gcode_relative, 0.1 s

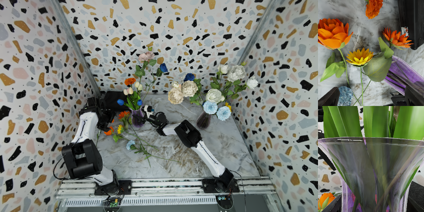R 437 199 149, 31 89 33, 94 -33 0, 75. L 346 349 158, 39 -20 -90, 81 -39 44, 82. Camera -130 61 881, 64 -2 -76, -2 -100 1

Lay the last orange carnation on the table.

T1 G91 G1 X0.5 Y-0.1 Z0.1 A-0.1 B-0.2 C1.9 S69.1
T2 G91 G1 X1.3 Y1.5 Z8.2 A-0.7 B-3.8 C-0.8 S82.2
